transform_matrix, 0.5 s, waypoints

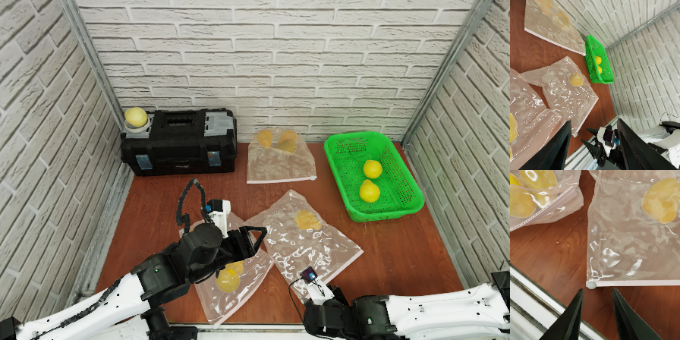R 101 -105 62, 56 30 -77, 57 -82 9, 39. L 195 55 243, 60 -69 -40, -17 -60 78, 61. Camera -126 51 887, 63 0 -77, 1 -100 0
right matrix: 0.603 0.568 0.560 0.101 0.490 -0.818 0.302 -0.105 0.629 0.092 -0.772 0.062; gripper: 0.039
left matrix: 0.778 -0.170 0.604 0.195 0.403 -0.603 -0.688 0.055 0.482 0.779 -0.401 0.243; gripper: 0.061

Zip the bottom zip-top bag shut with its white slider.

right matrix: 0.643 0.598 0.478 0.111 0.513 -0.800 0.310 -0.120 0.568 0.046 -0.822 0.111; gripper: 0.045
left gripper: 0.060
